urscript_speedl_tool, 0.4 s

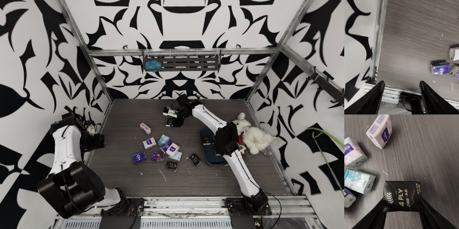R 3 736 525, -54 83 10, 19 1 98, 53. L -389 640 297, -2 99 14, 97 -1 25, 67. Camera 801, 0 78 63, 100 0 0

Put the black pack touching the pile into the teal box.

speedl(in_tool([-0.059, -0.044, -0.091, 0.05, 0.01, -0.06]), a=5) # right
rq_move(132) # right
speedl(in_tool([0.000, 0.000, 0.000, 0.00, 0.00, 0.00]), a=5) # left
rq_move(56) # left
